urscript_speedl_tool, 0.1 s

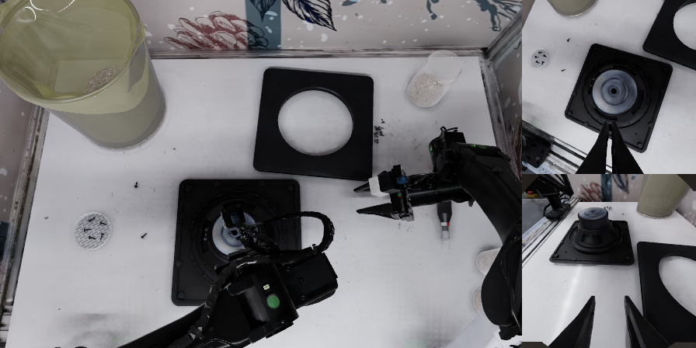R 196 751 187, -88 48 -5, -6 1 100, 41. L -45 688 72, -25 86 45, 93 9 35, 7. Camera 848, -1 95 31, 100 1 0

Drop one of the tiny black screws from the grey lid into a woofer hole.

speedl(in_tool([0.000, 0.000, 0.000, 0.00, 0.00, 0.00]), a=5) # right
rq_move(146) # right
speedl(in_tool([-0.036, 0.135, -0.018, -0.06, 0.32, -0.15]), a=5) # left
rq_move(255) # left
